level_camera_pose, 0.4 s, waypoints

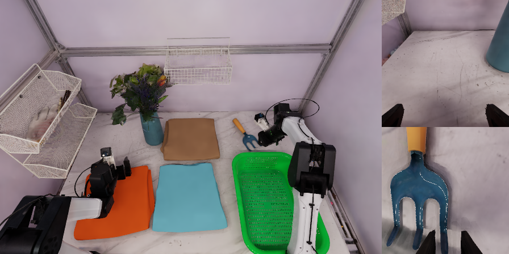R 322 773 577, -14 94 30, 91 1 41, 26. L -343 717 449, -16 34 92, 99 7 15, 93. Camera 807, -2 75 66, 100 3 0
R581693394486594530591501541026 L414679362484534592599507515093

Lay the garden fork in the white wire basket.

R580699394485595529591502541026
